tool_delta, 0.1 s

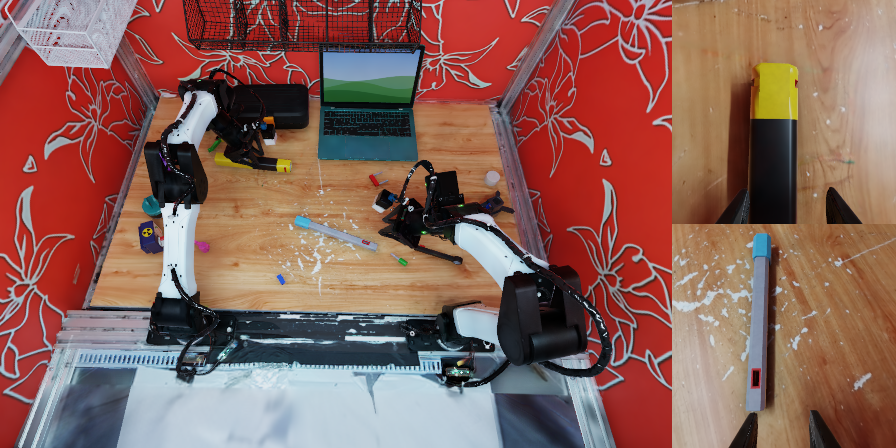R 128 781 395, -65 71 26, 36 -1 93, 31. L -218 820 631, 49 87 -10, -12 -5 -99, 49. Camera 869, 1 89 46, 100 -1 0

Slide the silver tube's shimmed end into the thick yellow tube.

R500500500500500500499 L501492512505499504501
